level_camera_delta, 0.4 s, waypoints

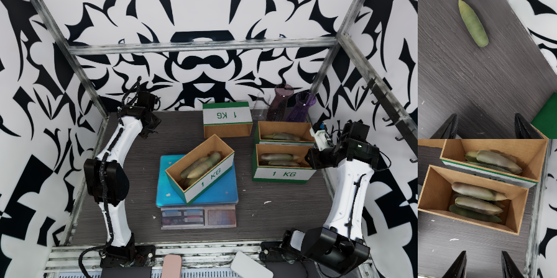R 365 688 394, -10 87 48, 98 0 19, 36. L -278 774 602, -16 88 45, 63 -26 73, 59. Camera 959, -1 82 57, 100 1 0

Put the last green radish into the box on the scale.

R500500500500500500501 L424533574515446500501
